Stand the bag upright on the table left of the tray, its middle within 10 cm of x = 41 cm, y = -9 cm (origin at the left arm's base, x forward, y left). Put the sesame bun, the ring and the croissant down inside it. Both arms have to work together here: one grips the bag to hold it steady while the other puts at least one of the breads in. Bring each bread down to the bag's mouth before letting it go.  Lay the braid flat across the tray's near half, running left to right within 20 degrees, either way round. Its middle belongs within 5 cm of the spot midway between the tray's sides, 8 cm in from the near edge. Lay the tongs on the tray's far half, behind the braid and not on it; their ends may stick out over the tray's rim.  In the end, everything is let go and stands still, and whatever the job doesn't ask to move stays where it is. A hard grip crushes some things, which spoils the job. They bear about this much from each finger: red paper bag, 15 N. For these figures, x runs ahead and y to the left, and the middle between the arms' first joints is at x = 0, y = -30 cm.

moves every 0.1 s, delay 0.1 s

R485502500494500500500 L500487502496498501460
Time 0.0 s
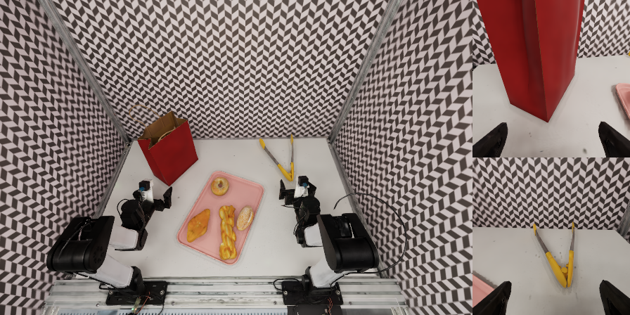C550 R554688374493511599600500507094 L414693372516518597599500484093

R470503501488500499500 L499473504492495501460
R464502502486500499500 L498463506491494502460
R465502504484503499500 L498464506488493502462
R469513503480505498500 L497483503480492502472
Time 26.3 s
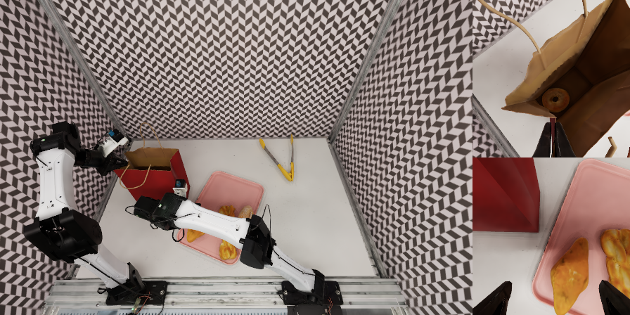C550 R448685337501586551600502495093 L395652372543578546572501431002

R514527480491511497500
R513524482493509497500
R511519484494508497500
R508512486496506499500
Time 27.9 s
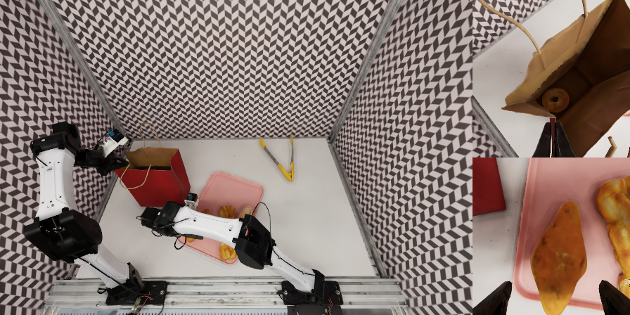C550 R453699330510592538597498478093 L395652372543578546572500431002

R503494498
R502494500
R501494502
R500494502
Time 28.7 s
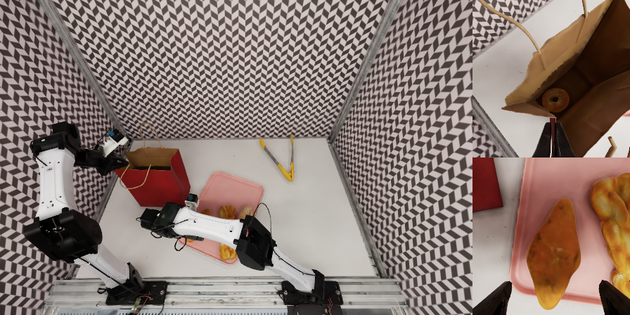C550 R454697329511592537597498478093 L395652372543578546572500431002

hold
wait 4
R501502504494498502500
R501504507487496503500
R501512509482495504500
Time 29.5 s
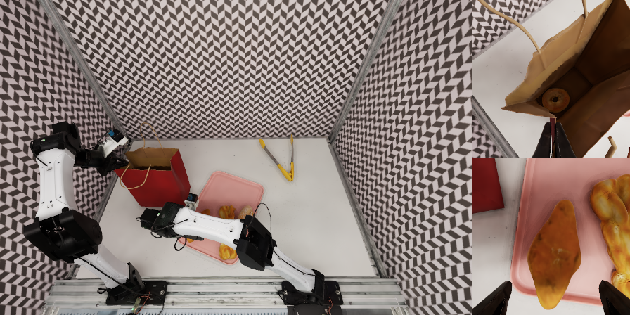C550 R453697329510593536598498479093 L395652372543578546572500431002

R502519512480495504500
R500530508484495503500
R497540501489495502500
R496544497492495500500
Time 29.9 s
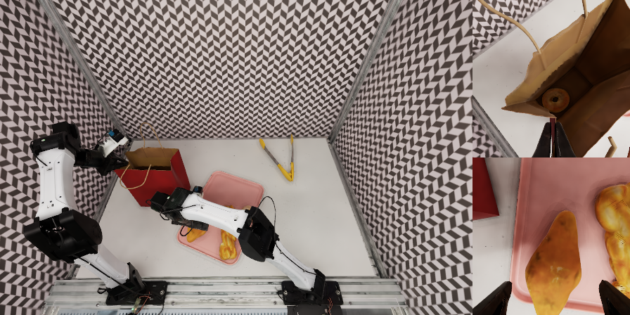C550 R456701336506597524598499479093 L395652372543578546572500431002

R495540496494496501500
R493531499496497502500
R496529499496498501500
R497523497496498500500
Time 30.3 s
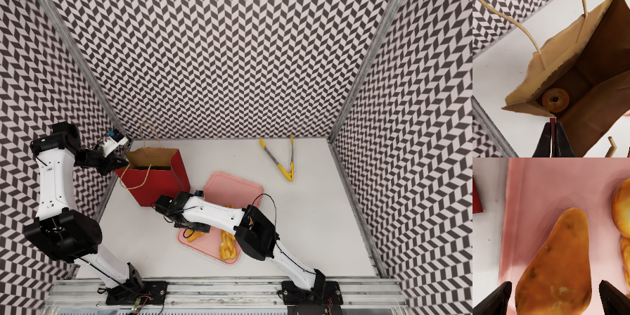C550 R455708335505597523598499481093 L395652372543578546572500431002

R498520496496498500500
R500518495495498499500
R501518495495498498500
R502517495495498498495
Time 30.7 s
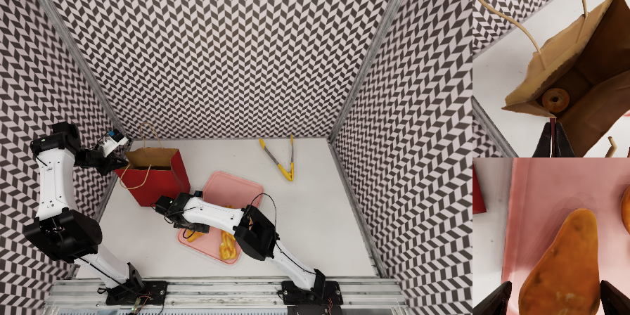C550 R454709336503597523598501482093 L395652372543578546572500431002

R502517495495498498495
R502516496496499498492
R502514497497500498492
R502511499498500498492
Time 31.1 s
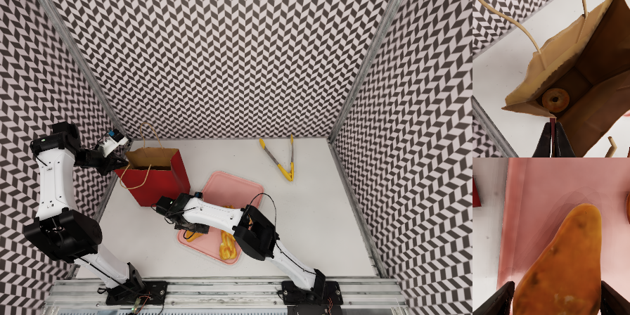C550 R454711334503598520599500484085 L395652372543578546572500431002

R502508500499500499492
R501503500500500499492
R500500500500500500492
R500499500500500500492
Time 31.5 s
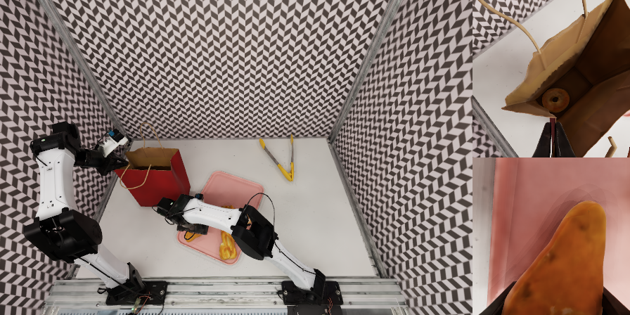C550 R454713334504598519599499484072 L395652372543578546572500431002

R500499500500500500492
R501499500500500500492
R500499500500500500495
R500499500500500500495
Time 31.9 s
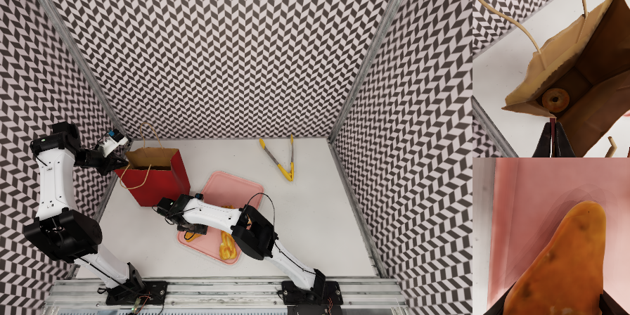C550 R454713334504598519599499484069 L395652372543578546572500431002

R501490500501500500506
R501481500
R502467500502500499500
R502454499504500500500
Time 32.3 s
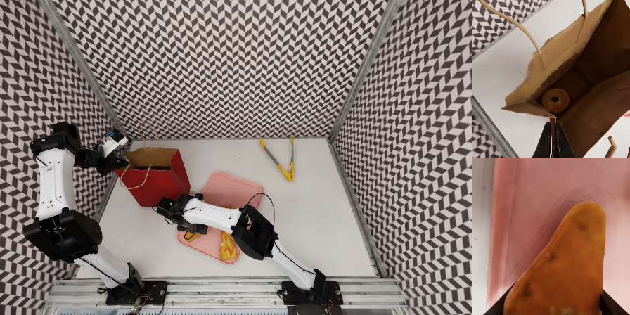C550 R455711334505598519599498484069 L395652372543578546572500431002

R506446498507500499500
R512443496510501497500
R512453497509501498500
R508462496507501500500
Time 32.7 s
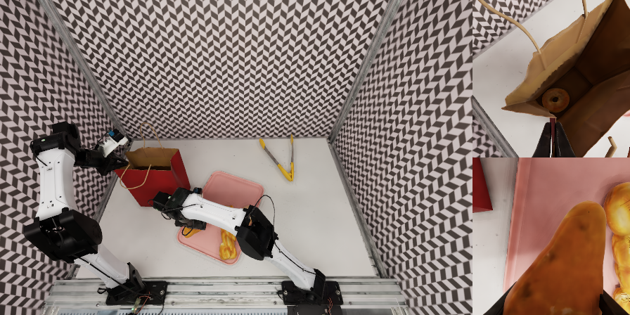C550 R455702335506597522599497484069 L395652372543578546572500431002

R506472497505501501500
R503476499505501502500
R501477500505501503500
R499477500505501503500
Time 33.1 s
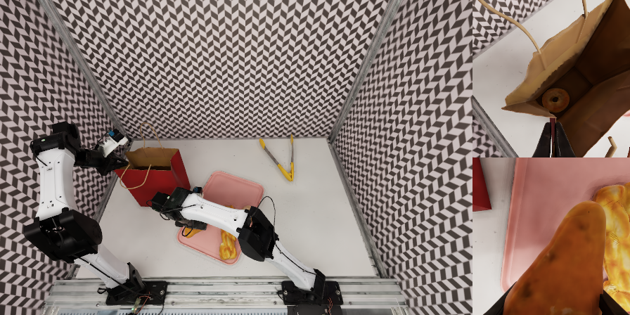C550 R457699334509597524598495484069 L395652372543578546572500431002

R499478500504500504500
R498483500503500503500
R499492500
R500500501
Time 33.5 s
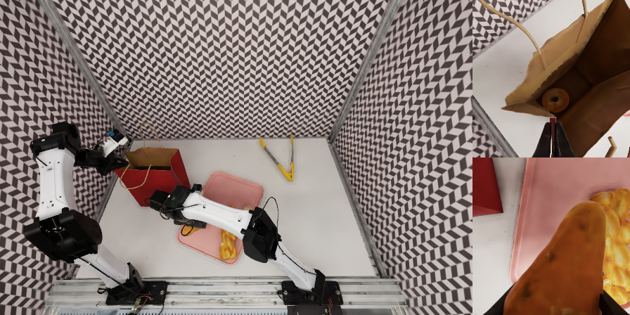C550 R457692334505596528599499483069 L395652372543578546572500431002

R500505500
R500506500
R500505500
R500505500
R500505500
R500505500
R500505500
R500505500
R500505500
R500505500
R500505500
R500505500
R500504500
R500504500
R500502499
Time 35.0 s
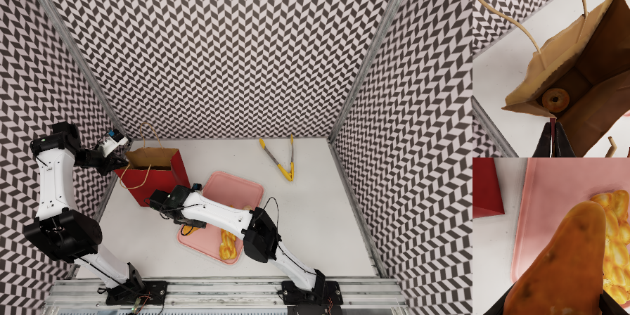C550 R457693334506596527599499483069 L395652372543578546572500431002

hold
hold
hold
R499483506506494500500
R499466513512488499500
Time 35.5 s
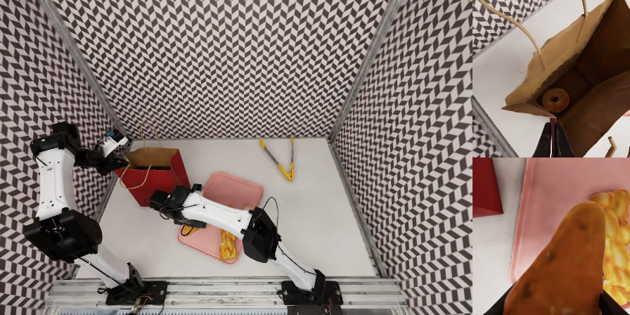C550 R457693334506596527599498483069 L395652372543578546572500431002

R498450519517483499500
R497437522521480501500
R499432521522479502500
R500428521523478503500
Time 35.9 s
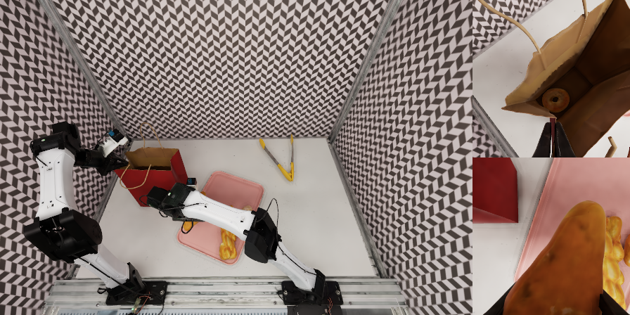C550 R456684340503591541600497500069 L395652372543578546572500431002

R498425522524478505500
R496426522525478506500
R494431522524478507500
R493433522524478508500
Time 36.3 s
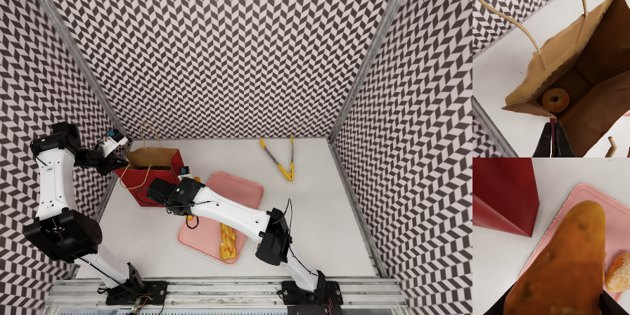C550 R456670344492584554598497519069 L395652372543578546572500431002

R491433523524478510500
R489431523524478513500
R488431524523479515500
R485431522522478517500
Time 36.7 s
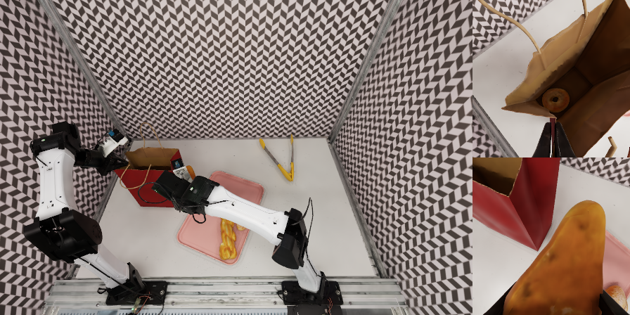C550 R454658348475573564591495541069 L395652372543578546572500431002

R481433518521477518500
R478435515521476519500
R475436514520476521500
R473434514520475523500
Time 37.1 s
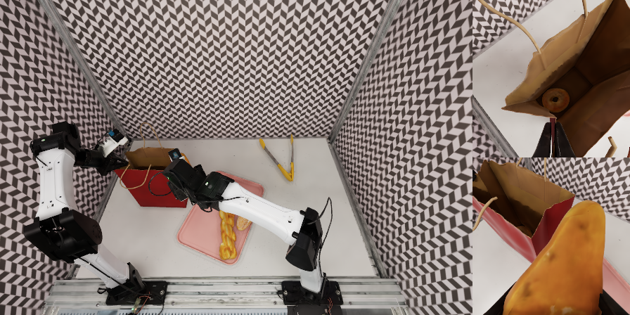C550 R450648355453559566580496560069 L395652372543578546572500431002

R468431516520476525500
R464429518521476526500
R460433519519480525500
R455442521517483522500
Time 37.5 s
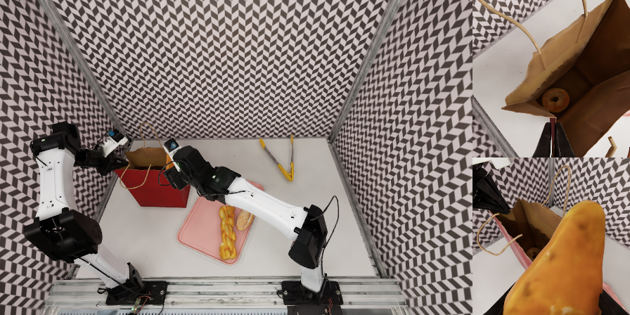C550 R443640361435544563569500572069 L395652372543578546572500431002

R453450522515486520500
R466458515512490516500
R470465515510493514500
R471468517509495512500
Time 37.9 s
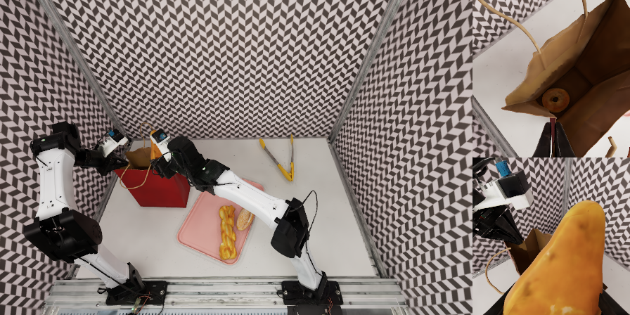C550 R430636368425531558561501579069 L395652372543578546572500431002

R466470522509496512500
R475476518507497510500
R482494514503497505500
R487507511500497500500
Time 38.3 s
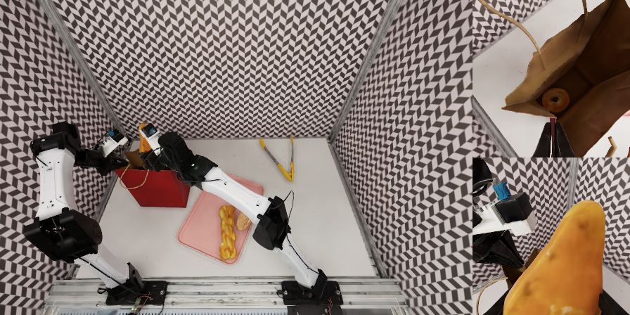C550 R419634375422523558560501580069 L395652372543578546572500431002

R488507510500497500500
R491511507499498499500
R495515504498498497500
R498508502499498498500
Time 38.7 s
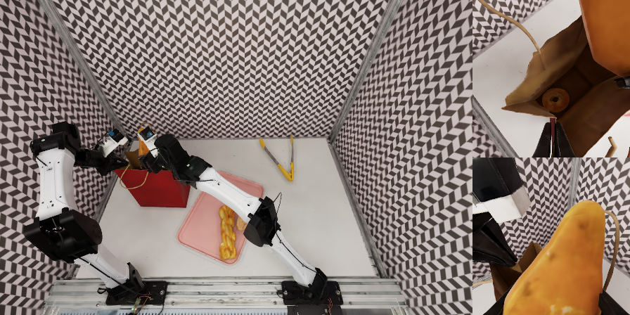C550 R415644378423529556559501581069 L395652372543578546572501431002

R499505502499498499500
R499504502500498499524
R499504502500498499524
R499504501500498499515
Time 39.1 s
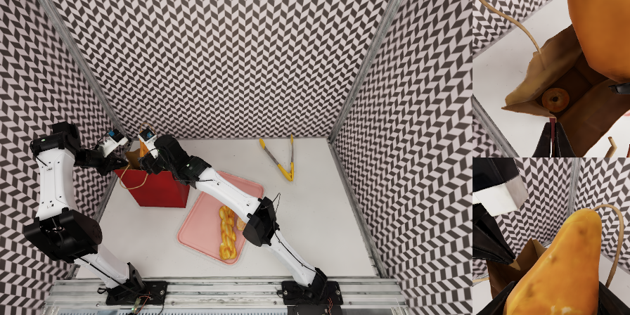C550 R415645378423531556559501581092 L395652372543578546572501431002

hold
R499497501
R499496501
R507475496502498503500
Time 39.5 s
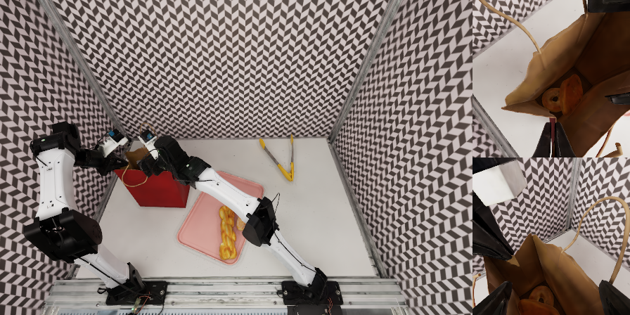C550 R415646378423532555558501581092 L395652372543578546572501431002

R516454490503499505500
R516454491503499505500
R515454492504500506500
R513456494504500507500
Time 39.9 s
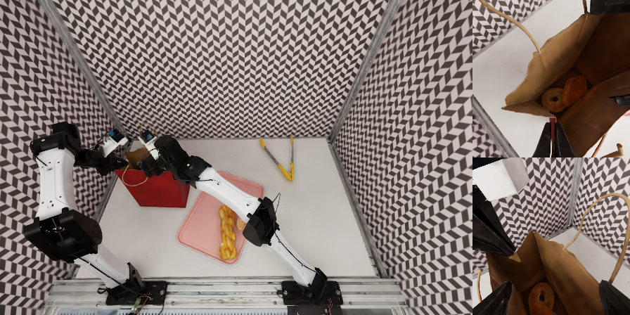C550 R416646377423534554558501582092 L395652372543578546572501431002

R511460494504500507500
R509464495504500506500
R508465496504500506500
R507466497504500506500
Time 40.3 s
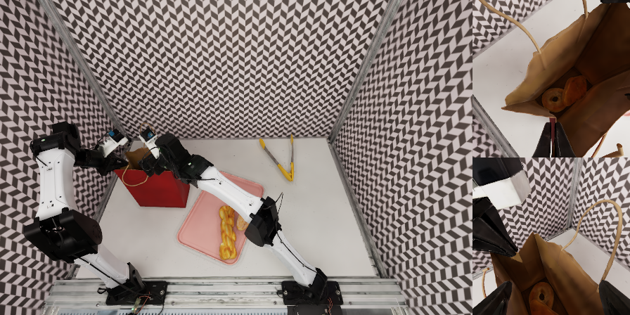C550 R418642376423533554558501582092 L395652372543578546572501431002

R505472497503500505500
R503480498503500504500
R500490499501500503500
hold
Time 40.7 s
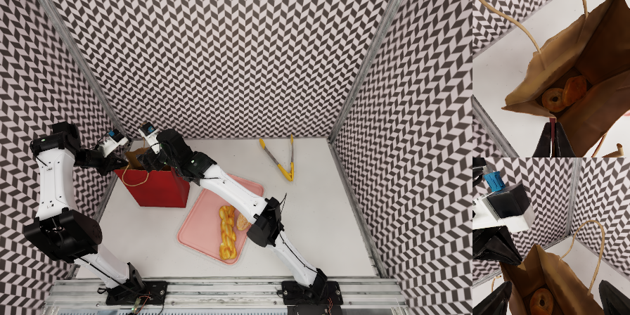C550 R419634375421527555558501582092 L395652372543578546572501431002

R498507501
R498509501
R498509501
R498509501
R498509501
R498508501
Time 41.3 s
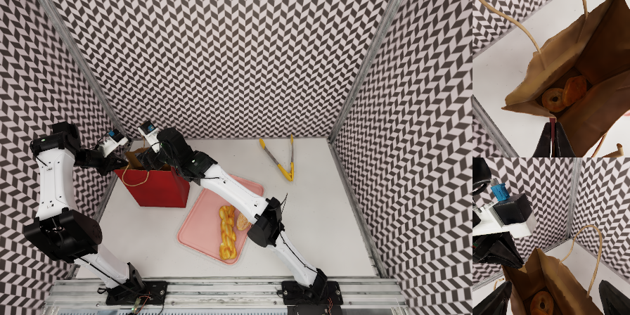C550 R419633375421526556558501582092 L395652372543578546572501431002

R499506501
R499505500
R499505501
R499505501
R499502500
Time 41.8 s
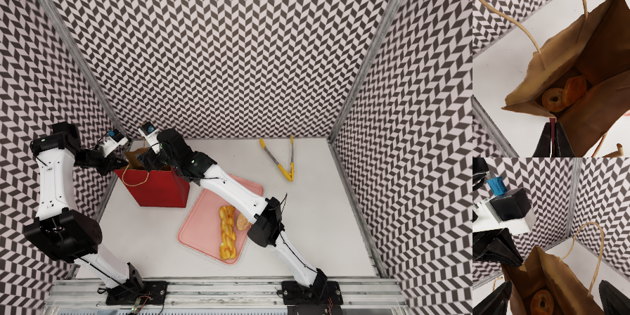C550 R419634375421527555558501582092 L395652372543578546572501431002

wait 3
R512502492499501498495
R525503484498502496495
R537499476497503495492
R532472481502503502492
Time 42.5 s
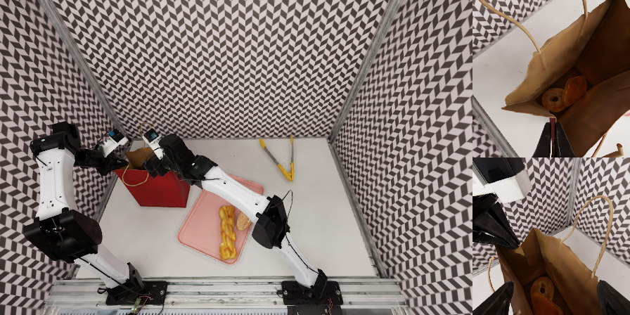C550 R422644373424537553558502582087 L395652372543578546572500431002

R534467482503506502492
R535479483500509499493
R539497482496512494495
R540506481493515491500
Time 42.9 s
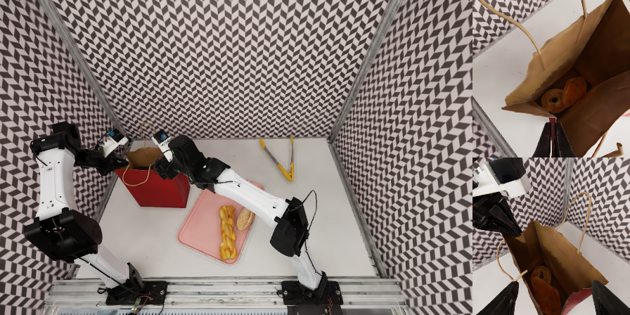C550 R433639368427538557562502579077 L395652372544578546572500431003

R541512479491517488500
R540517482489520487500
R540521485487522486500
R539525489486523486500
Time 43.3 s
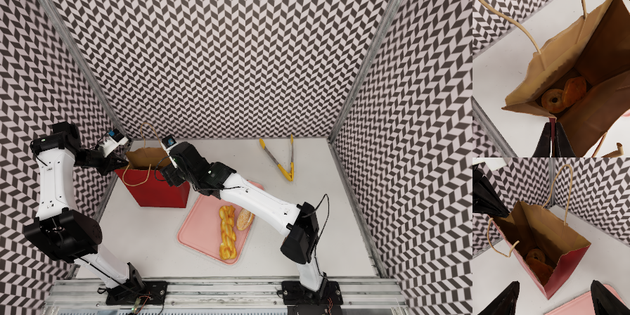C550 R442643362440550562573502569076 L395652372544578546572500431003

R538523491486523487500
R534523493486524488500
R531531493485524487500
R531539492483523487500
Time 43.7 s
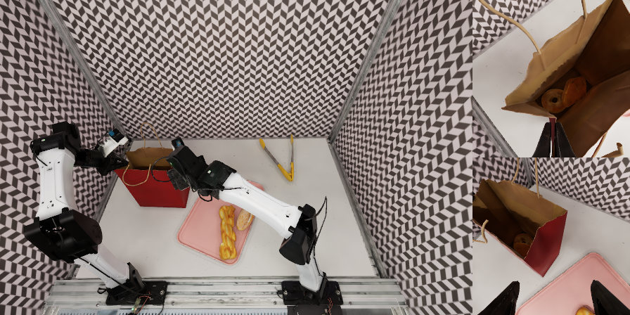C550 R452648360460565565587504549076 L395652372544577546572500431003

R534543490482523486500
R537540488482523487500
R539536488482523489500
R542537487482523490500
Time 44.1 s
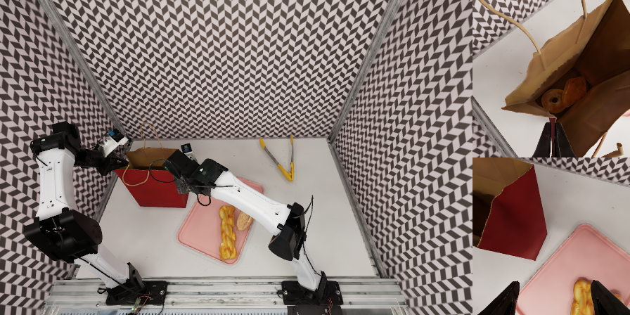C550 R459659357479579558595503530076 L395652372544577546572500431003

R544537487482523491500
R544539487481522492500
R545542486480521492500
R535531487485516494500
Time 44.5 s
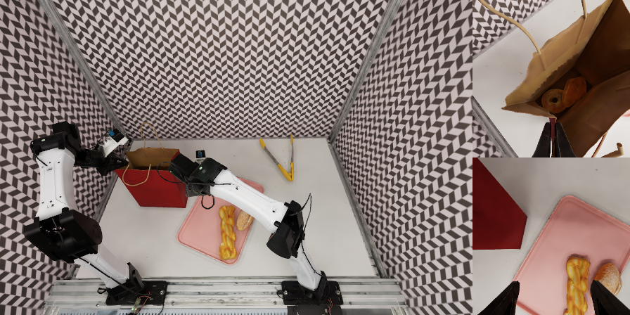C550 R468668354492587548599502512076 L395652372544578546572500431002

R534526485486515496500
R535522483486515498500
R533516484488513498500
R534513485488514500500
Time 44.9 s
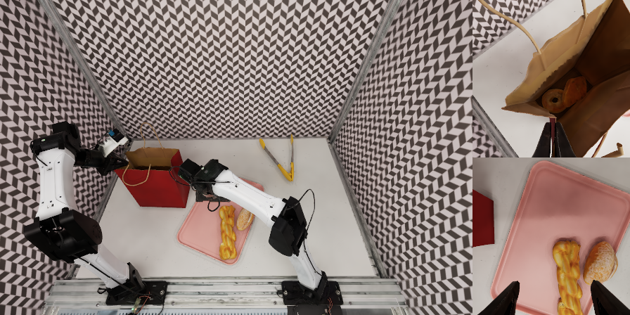C550 R478681351504595532600498494076 L395652372543578546572501431002

R535514484488514501500
R533513484489512501500
R534515484489513502500
R531515485489513503500
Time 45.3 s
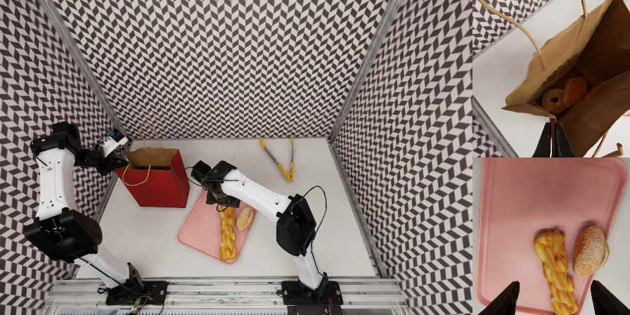C550 R487687348506598520598499480076 L395652372543578546572501431002

R530515484489512503500
R521507488493508502500
R517505489494506502500
R516503489495505501500
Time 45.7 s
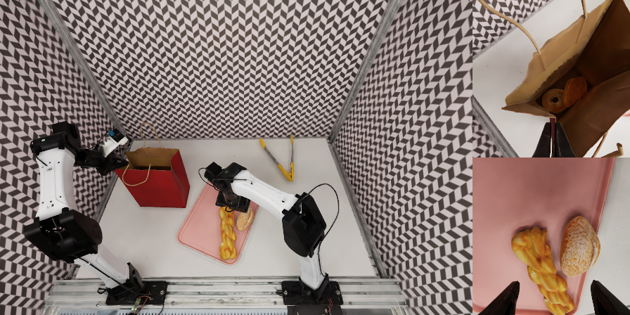C550 R493693345504599512595499470076 L395652372543578546572501431002

R519504488494505501500
R520503490495505500500
R517502490495505500500
R515501490496504500500
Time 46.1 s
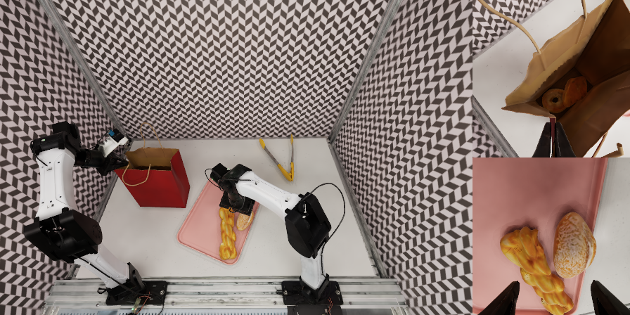C550 R497696344502600506593500464076 L395652372543578546572501431002

R514500490496503499500
R515500490496503499500
R515500491497503499500
R514499491497502499500
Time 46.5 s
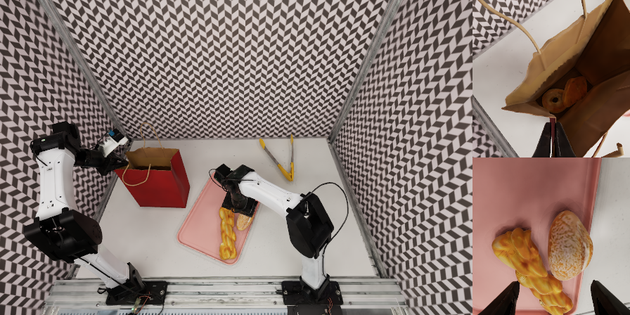C550 R499698343501600504592501461076 L395652372543578546572501431002

R512497491498501498500
R509495492
R509495492498500498500
R510495492498500497500
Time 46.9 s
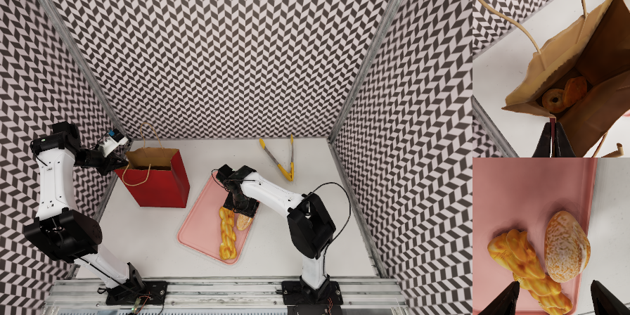C550 R499698343500600503592501460076 L395652372543578546572501431002

R510495492498500497500
R510495492498500497500
R508497494498500497500
R506500496
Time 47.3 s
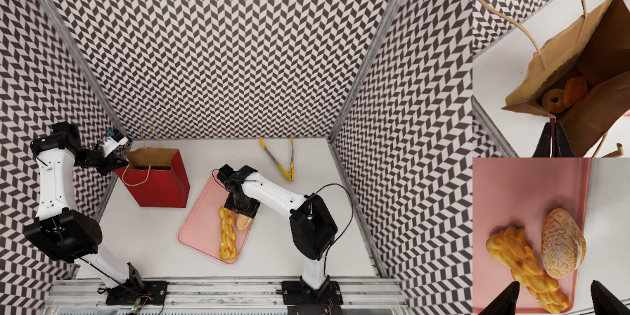C550 R501697341500600502592500460076 L395652372543578546572501431002

R504501498
R502501500
R501501501
R501501502
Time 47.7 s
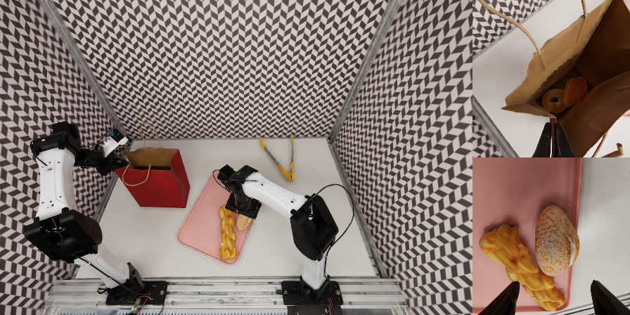C550 R502697340502600501592499460076 L395652372543578546572501431002

R500501502
R500501502
hold
hold
R504513508500496500500
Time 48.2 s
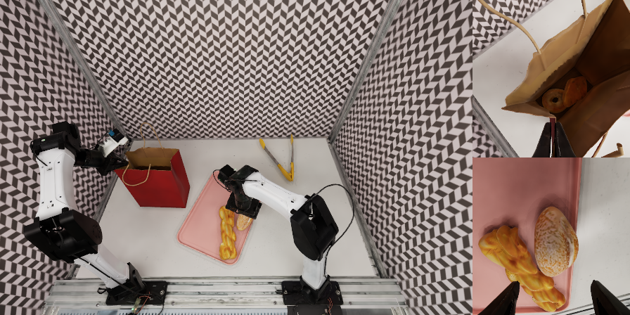C550 R502697341502600501591498460076 L395652372543578546572501431002

R509525516500494500500
R509526516500493500500
R504530512500494500500
R497531507501495501500
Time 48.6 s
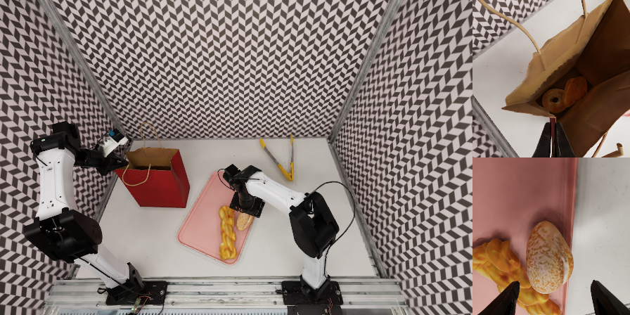C550 R506701344503600501592498461076 L395652372543578546572501431002

R495530505501496501500
R494526504501497501500
R493517505501498502500
R494511504
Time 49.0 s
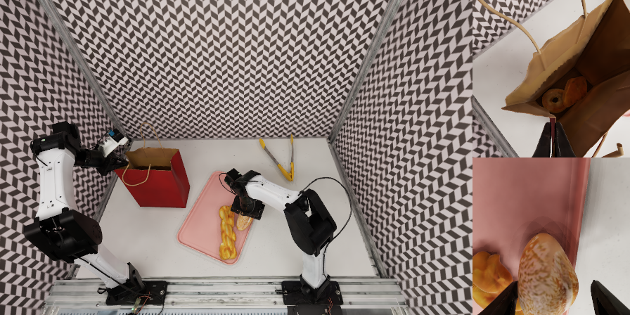C550 R506709344503600501593498463076 L395652372543578546572501431002

R495508503500498501495
R496507501500498500495
R497507500499498500492
R497507500499498500492
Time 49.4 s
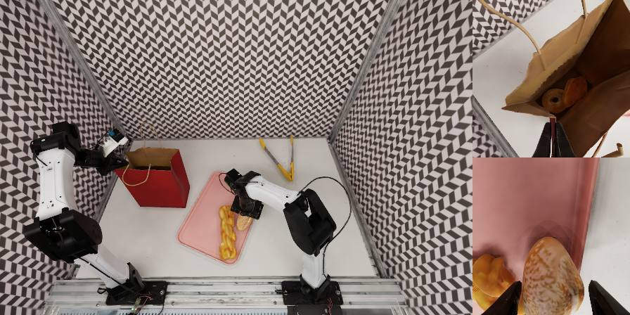C550 R505709345502600502593499464069 L395652372543578546572501431002

R498506499499498500492
R498504499499499500492
R499502499499499500492
R499501499499500500492
